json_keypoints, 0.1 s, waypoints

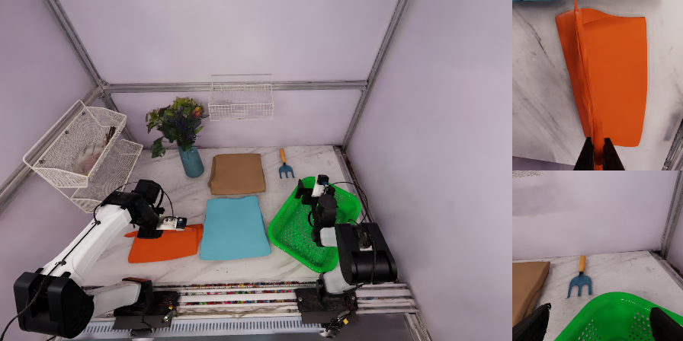R 388 -303 159, 100 -2 -9, -2 -100 -9, 92. L 212 274 130, 15 -1 -99, -99 2 -15, 9. Camera -137 -67 864, 65 -1 -76, -2 -100 0
{"right": {"points": [268.9, -300.8, 170.7, 389.7, -246.7, 164.5, 387.0, -358.6, 154.5]}, "left": {"points": [193.9, 275.6, 248.3, 197.8, 274.6, 127.5, 226.3, 274.2, 131.9]}}

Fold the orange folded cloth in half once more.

{"right": {"points": [268.9, -300.8, 170.7, 389.7, -246.7, 164.6, 387.0, -358.5, 154.6]}, "left": {"points": [121.5, 285.9, 209.8, 155.6, 285.1, 94.3, 174.2, 284.3, 101.6]}}
